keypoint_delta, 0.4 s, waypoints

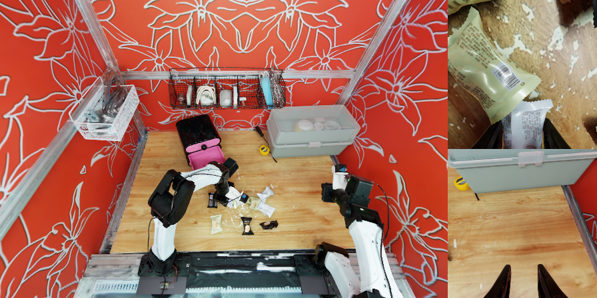R 430 711 386, 7 64 77, 100 0 -9, 31. L 10 856 390, 19 98 -8, -42 1 -91, 42. Camera 874, 0 77 64, 100 1 0

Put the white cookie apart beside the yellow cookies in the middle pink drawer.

R500500500504500500495500501 L499500500502500505497500494
